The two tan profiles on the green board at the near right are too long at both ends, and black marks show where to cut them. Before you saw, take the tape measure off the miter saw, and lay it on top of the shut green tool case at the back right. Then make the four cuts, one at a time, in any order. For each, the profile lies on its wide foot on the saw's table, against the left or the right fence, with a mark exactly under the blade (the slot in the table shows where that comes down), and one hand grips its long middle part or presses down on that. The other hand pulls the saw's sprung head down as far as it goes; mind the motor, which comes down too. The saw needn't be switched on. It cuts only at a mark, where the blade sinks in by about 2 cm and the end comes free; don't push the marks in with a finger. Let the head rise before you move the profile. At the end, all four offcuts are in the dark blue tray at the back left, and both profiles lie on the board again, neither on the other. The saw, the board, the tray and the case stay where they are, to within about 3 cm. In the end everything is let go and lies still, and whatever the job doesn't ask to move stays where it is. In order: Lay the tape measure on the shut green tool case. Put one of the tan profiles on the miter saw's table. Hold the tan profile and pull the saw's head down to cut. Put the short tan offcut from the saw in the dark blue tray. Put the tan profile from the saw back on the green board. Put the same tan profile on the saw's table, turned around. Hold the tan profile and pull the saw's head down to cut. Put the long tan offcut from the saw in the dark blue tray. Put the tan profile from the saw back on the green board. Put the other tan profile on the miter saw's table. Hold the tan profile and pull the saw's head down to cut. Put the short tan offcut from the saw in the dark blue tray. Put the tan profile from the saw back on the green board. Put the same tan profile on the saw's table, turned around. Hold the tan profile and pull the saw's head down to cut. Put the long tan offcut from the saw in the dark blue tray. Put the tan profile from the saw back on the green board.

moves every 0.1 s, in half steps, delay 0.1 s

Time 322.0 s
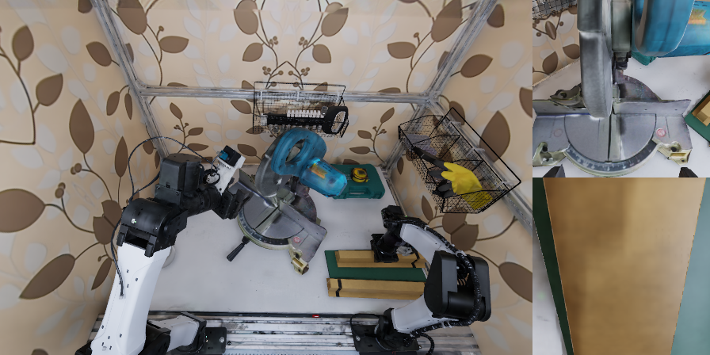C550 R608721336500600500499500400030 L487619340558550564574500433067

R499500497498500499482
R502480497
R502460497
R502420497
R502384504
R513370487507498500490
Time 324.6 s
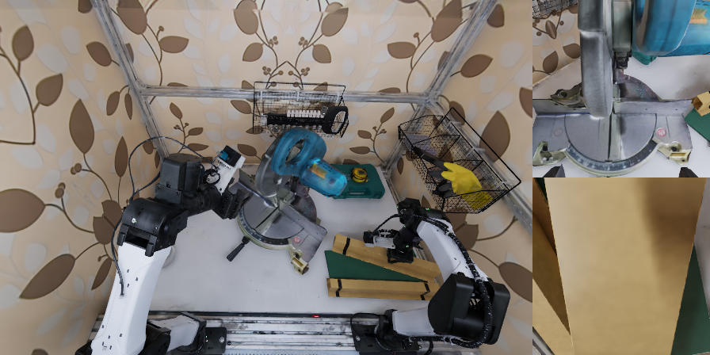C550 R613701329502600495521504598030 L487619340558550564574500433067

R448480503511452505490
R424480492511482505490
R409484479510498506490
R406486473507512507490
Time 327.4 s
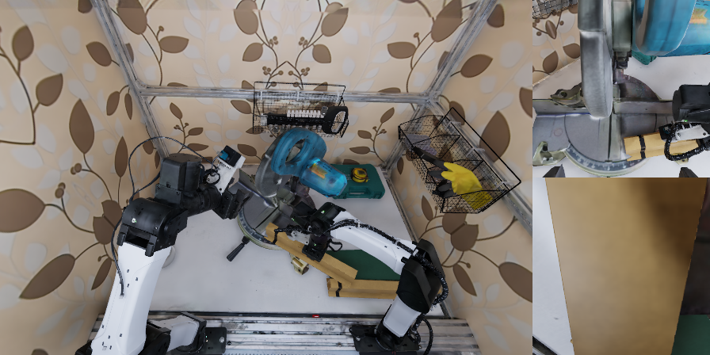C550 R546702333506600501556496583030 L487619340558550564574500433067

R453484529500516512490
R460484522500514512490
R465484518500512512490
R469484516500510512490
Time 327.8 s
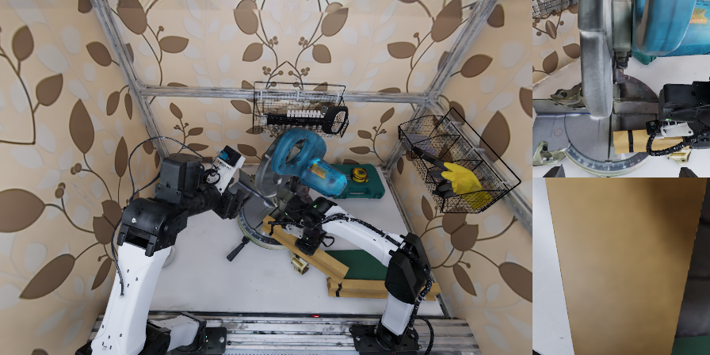C550 R542703337506600501562496578030 L487619340558550564574500433067

R469484516500508512490
R467484514500508512490
R467484514501508510490
R471484512501506510490
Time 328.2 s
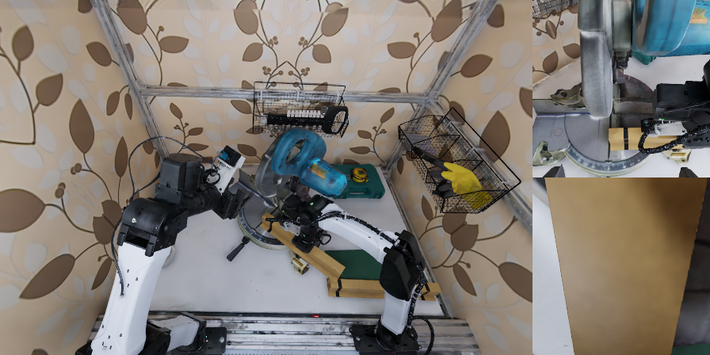C550 R539703340505600501566496575030 L487619340558550564574500433067

R476484508501504510490
R481484504501502510490
R481484504500502512490
R480484506500500512490
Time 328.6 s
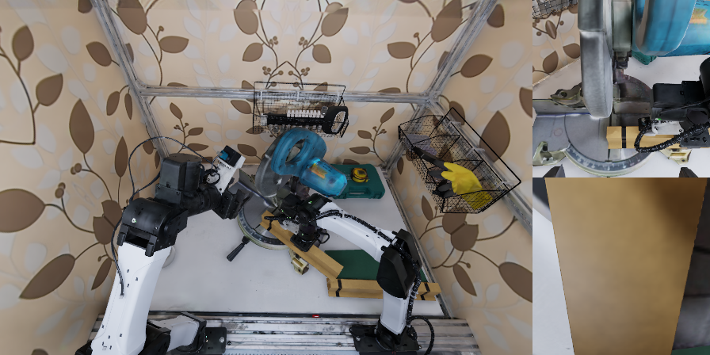C550 R539703340506600501567496574030 L487619340558550564574500433067

R480484506500500512490
R479486503501500510490
R486490500500500507490
R493496500
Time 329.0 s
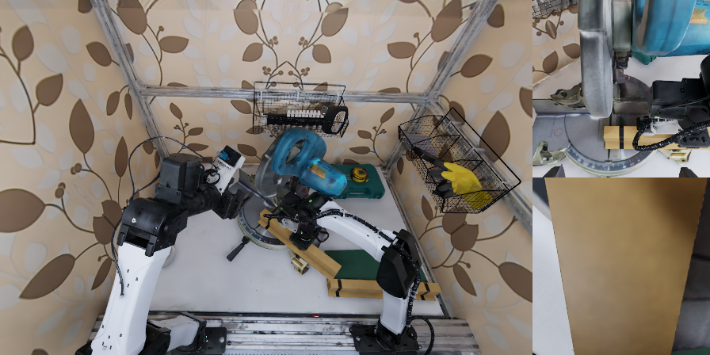C550 R537701340502600501567498574030 L487619340558550564574500433067

R497498501
hold
hold
hold
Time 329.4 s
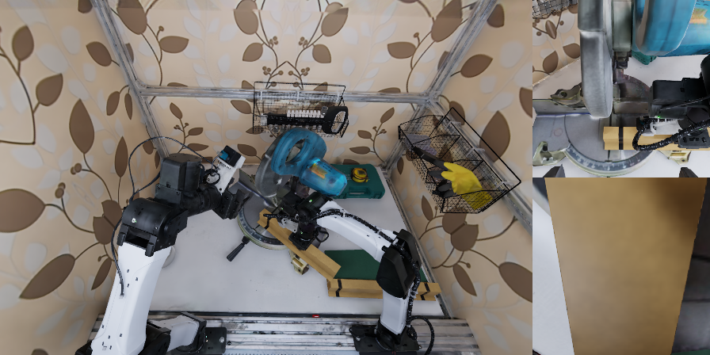C550 R536701340501600500567499574030 L487619340558550564574500433067

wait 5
R499502502
R499506502
R500514500
R503522499
R504528498
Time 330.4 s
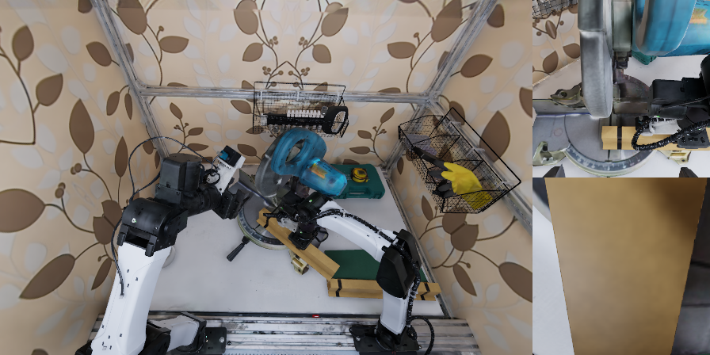C550 R536702341500600502567499574030 L487619340558550564574500433067

R508528495
R505522496
R505520496
R505516496499500497533
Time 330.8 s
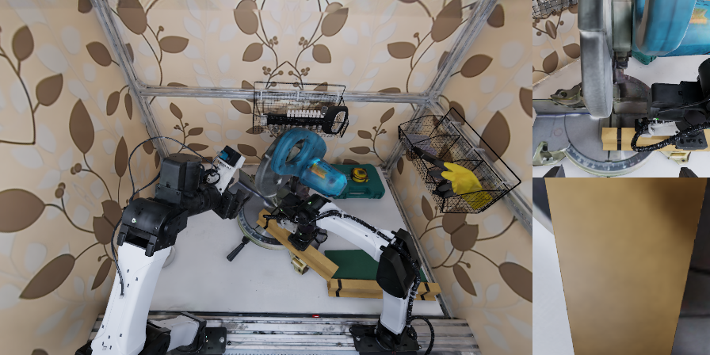C550 R536704341500600502567499574030 L487619340558550564574500433067

R506514494498500496533
R507512493498500496524
R510512492
R510512492
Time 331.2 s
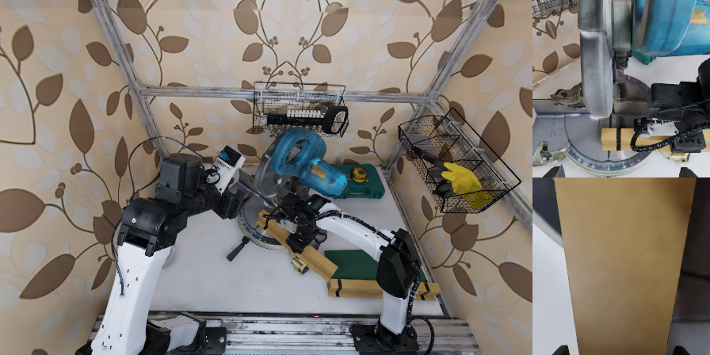C550 R535704342499600502567499574062 L487619340558550564574500433067

R510512492496500495500
R516498486502500501500
R522484481509500508500
R537472469520500520500
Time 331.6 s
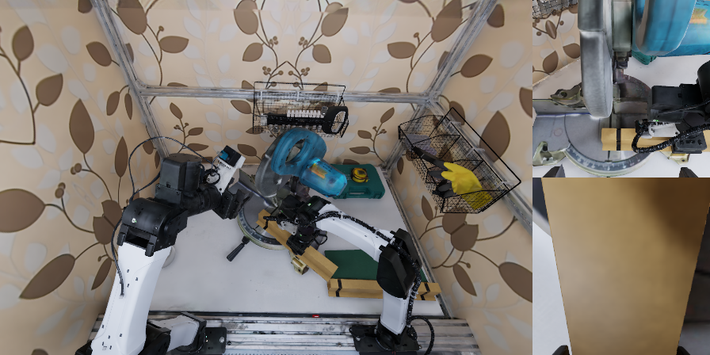C550 R538706339500600501567499574062 L487619340558550564574500433067

R543460463531500534500
R542464465538498541500
R534474472540498545500
R521486485540498545500
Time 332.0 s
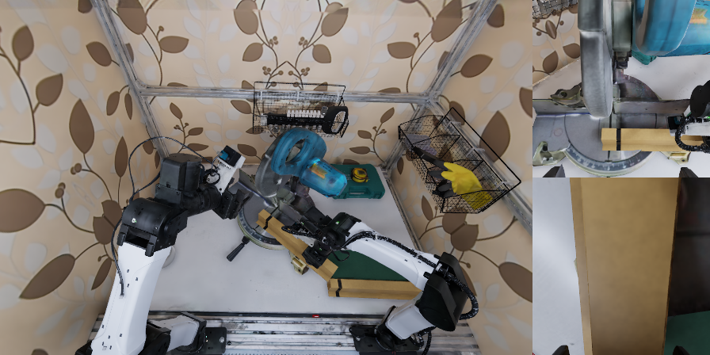C550 R548702329486598515569498573062 L487619340558550564574500433067

R514492490540496545500
R505492496542496546500
R500488500542494546500
R489484510532494535500
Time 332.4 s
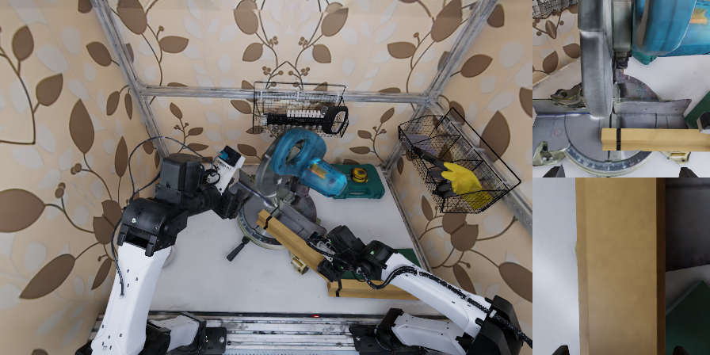C550 R555704323468589532569499572062 L487619340558550564574500433067

R488482511532494532500
R488482511529494528500
R496488502528496527500
R492482509524496522500
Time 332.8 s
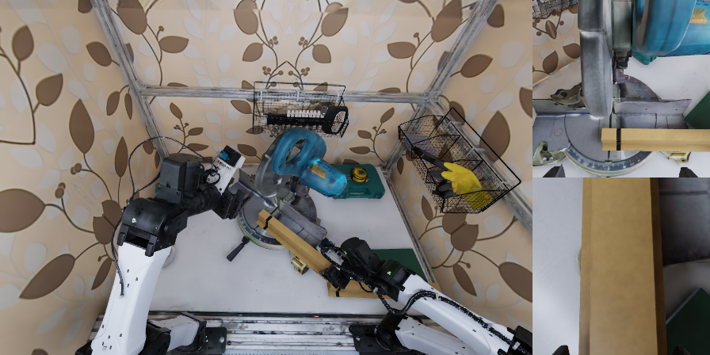C550 R556704322457580542569499572062 L487619340558550564574500433067

R489482510522494521500
R493484507520494520500
R496486502522494521500
R497484501524494522500
